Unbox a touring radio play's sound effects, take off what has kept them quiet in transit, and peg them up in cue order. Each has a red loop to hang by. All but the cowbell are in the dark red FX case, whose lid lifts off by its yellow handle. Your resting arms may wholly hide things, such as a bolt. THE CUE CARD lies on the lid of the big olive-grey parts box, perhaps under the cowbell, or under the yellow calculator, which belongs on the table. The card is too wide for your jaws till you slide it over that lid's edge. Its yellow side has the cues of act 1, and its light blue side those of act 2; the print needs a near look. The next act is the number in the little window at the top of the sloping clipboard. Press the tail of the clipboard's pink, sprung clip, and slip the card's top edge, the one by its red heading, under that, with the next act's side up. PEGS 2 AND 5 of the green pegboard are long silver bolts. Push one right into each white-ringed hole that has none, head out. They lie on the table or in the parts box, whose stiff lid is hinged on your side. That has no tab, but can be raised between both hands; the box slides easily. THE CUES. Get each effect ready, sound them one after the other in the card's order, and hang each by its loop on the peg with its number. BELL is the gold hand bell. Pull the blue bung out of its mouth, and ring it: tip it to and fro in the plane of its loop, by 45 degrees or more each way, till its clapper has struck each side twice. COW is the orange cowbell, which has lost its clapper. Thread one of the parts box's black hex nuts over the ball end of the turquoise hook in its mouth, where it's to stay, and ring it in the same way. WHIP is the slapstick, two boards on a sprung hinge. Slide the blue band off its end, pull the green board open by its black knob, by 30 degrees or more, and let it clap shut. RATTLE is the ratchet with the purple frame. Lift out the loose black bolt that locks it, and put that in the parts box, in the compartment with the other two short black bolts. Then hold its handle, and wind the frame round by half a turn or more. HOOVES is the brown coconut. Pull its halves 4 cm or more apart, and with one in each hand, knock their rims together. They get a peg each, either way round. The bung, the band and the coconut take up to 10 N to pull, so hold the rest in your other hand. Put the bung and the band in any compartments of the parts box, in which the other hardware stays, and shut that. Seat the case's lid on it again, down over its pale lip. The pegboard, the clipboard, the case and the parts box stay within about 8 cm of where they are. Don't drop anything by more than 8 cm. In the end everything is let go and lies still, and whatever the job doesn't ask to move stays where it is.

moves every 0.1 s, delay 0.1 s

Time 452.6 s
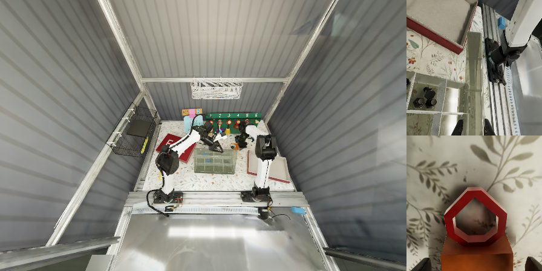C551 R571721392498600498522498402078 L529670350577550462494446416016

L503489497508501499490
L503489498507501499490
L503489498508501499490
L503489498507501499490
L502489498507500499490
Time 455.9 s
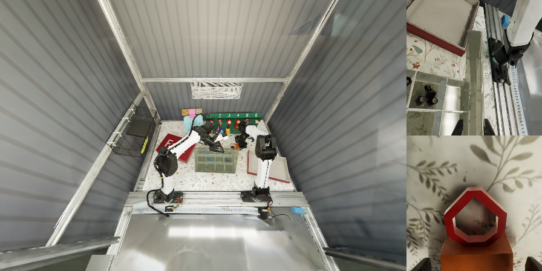C551 R571721392498600498522498402078 L530668349577553465493453412016

L499503501
L499503501
L499503501
L499503501
L499503501
L499503501
L499503501
L500503500
L500503500
L500503500
L500503500
L500503500
L500502501
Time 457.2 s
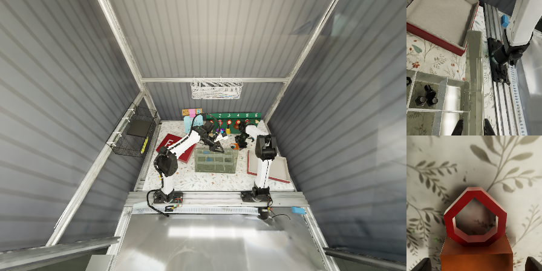C551 R571721392498600498522498402078 L530668349577553465493453412016

L501502501
L501502501
L501503501
L500504501
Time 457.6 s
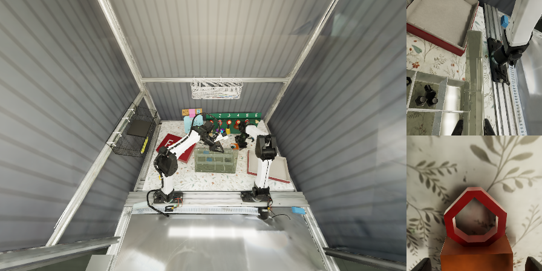C551 R571721392498600498522498402078 L530667349577553465493453412016

L500504501
R499502500500500500460 L500509502499499501529
R497504500500500500460 L501514503498499501529
R496506500499499499460 L501517507494500502523
R495508500499499499460 L500521509489500503500
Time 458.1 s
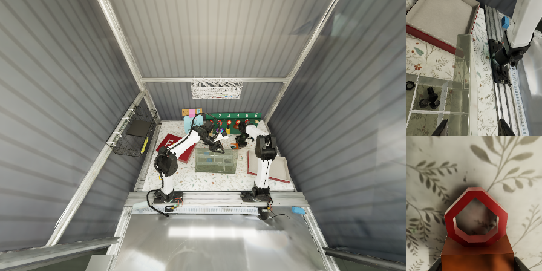C551 R571721392498600498522498402054 L531667350578552466492454411044

R495508500499499500460 L499525513486500504500
R495508500499499500460 L497529512483500505500
R496508500 L496529509482501505500
R496507500 L496527507482501504500
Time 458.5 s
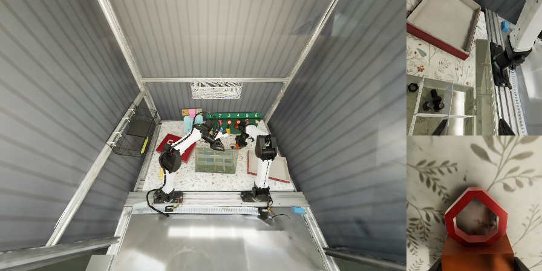C551 R570721392498600498522498402054 L532669355578549462492447415044

R496508500 L496528506483501505500
R496507500 L495532508483500506500
R497507500 L494535509483500506500
R497507500 L494537508483500507500
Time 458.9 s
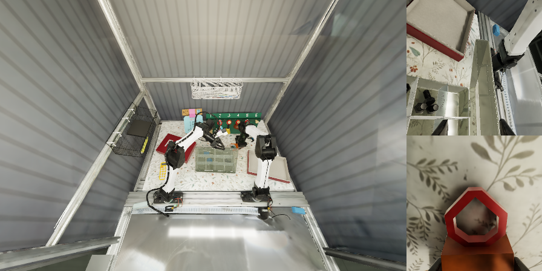C551 R570722392498600498522498402054 L533671358579543455490438423044

R497507500 L494534504486500507500
R497507500 L493535502487501508500
R497507500 L493534501488501508500
R497507500 L494534503488501507500
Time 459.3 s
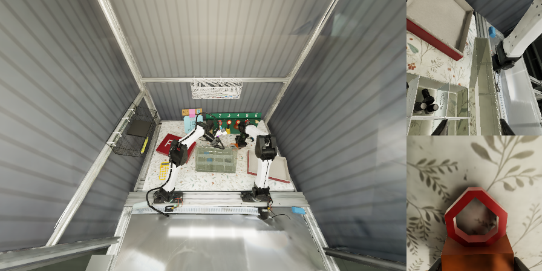C551 R570722392499600498522498402054 L533674361578538451489431428044

R497507500 L493532501489500507500
R497507500 L493532500489500507500
R497507500 L493532500489500508500
R497507500 L494534501488500508500
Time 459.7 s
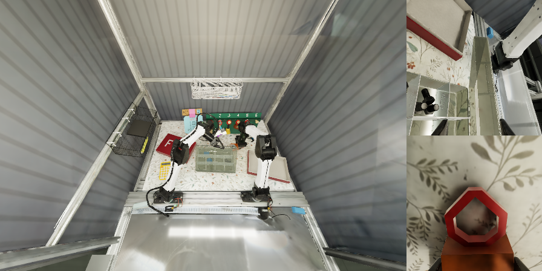C551 R570722392499600498522498402054 L533676362578535449489428432044

R497507500 L494536501488500508500
R497507500 L493534499489501508500
R497507500 L493532497491501508500
R497507500 L493532496492501509500
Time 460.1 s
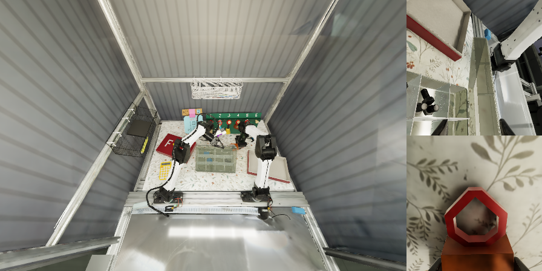C551 R570722392499600498522498402054 L533677364579533448488425435044

R497507500 L493531496493501509500
R497507500 L493531496493501509500
R497507500 L493531496492500509500
R497507500 L493530496493500509500
